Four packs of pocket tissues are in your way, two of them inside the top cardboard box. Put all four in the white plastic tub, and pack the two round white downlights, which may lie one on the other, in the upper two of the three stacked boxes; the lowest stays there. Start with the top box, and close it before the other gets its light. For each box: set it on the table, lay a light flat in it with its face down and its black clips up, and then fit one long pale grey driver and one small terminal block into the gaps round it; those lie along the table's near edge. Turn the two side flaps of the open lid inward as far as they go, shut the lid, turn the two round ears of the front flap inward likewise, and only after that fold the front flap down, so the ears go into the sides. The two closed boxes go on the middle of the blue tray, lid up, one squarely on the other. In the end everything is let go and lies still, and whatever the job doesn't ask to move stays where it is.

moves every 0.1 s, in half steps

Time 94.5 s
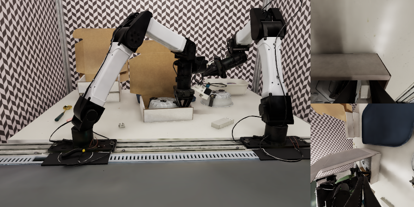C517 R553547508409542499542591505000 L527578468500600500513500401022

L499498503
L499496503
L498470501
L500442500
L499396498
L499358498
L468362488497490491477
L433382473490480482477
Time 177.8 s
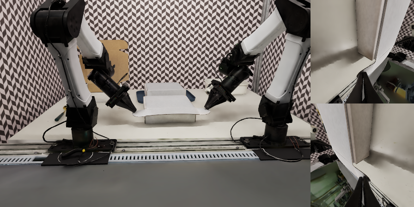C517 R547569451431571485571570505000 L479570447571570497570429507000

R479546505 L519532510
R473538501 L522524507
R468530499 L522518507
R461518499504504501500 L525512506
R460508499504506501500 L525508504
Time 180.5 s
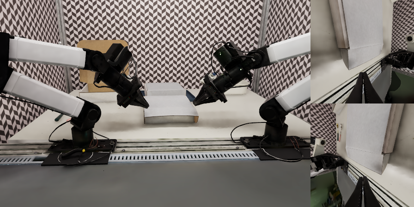C517 R532562440427566519569572513000 L492563437566568531572431498000

R475546543508536497500 L537530551507464495500
R488550538510528503500 L523534543511474490500
R499552534510522505500 L514534535512482487500
R498548537510518505500 L513532531512488487500
R494540542512514504500 L515528537511492490500
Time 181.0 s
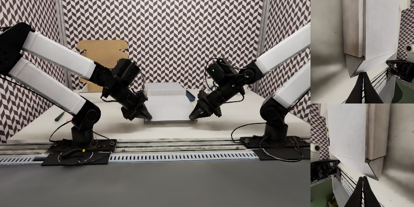C517 R530576441432569524572569506000 L494576441561570538573432507000

R493532551513512506500 L513524544511494490500
R493514560513510506500 L515506554513496489500
R493502564513508506500 L514492559515498488500
R492492556513504506500 L519478553514502487500
R492490549510502505500 L518476547513504489500
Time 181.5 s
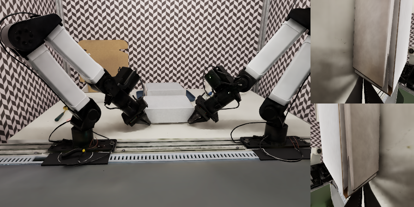C517 R530582448433569528572569503000 L493583447558571540573433511000

R492484539510502505500 L519472536513504489500
R492482530510502503500 L518472528512504492500
R492482524510502503500 L517468526514504491500
R493486524509504501500 L515470524512502492500
R495488523508504499500 L515470524512502492500
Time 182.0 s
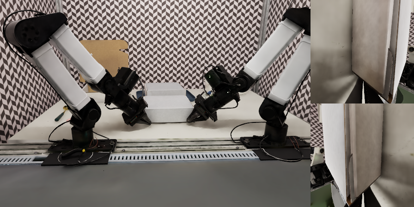C517 R530581450431567528571570505000 L493583448560570539573432509000

R497490522508504499500 L515472524512500492500
R498490520506504500500 L514472523510500492500
R503496514 L511476519509500495500
R503500509 L507482514507498495500
R503500508 L503492508
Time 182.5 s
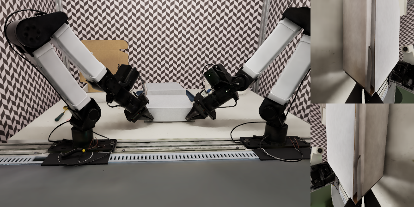C517 R529580451431566530570571506000 L495579451563566542571429505000

R501500504 L500500500
hold
L497506499
L497506497
L497506497
L497506497
L495506498
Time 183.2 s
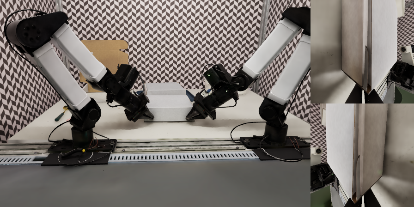C517 R529580452432566531571570506000 L496579451563565543570428505000

L495506498
L495506498
L495506498
L495506498
L497506497
L497506497
L497506497
L497506497
R510482480 L493488473
R518466462 L488472449
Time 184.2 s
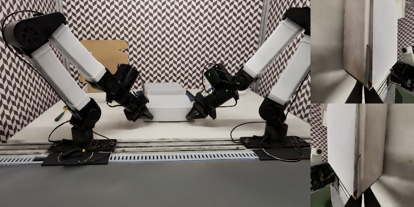C517 R529577452431565532570572507000 L495577450563564544569428505000

R551442457499500498540 L459444438496502501540
R585442458495502493540 L426440439492500507540
R603460481488502485534 L404452468488498513534
R603480498485500482509 L404464485484504514510
R567518534483496481505 L433502528481512513505
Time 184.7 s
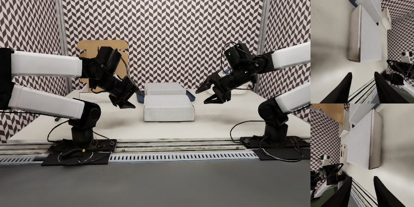C517 R543559455430558543566575506047 L480562450559560554567426508047

R530540555483490489500 L474514558487526505500
R494544585487488498500 L514514595494536494500
R471526612499490509500 L532494629509536482500
R452506610512490517500 L549474635526532478500
R443498596521490518500 L559472626534526477500
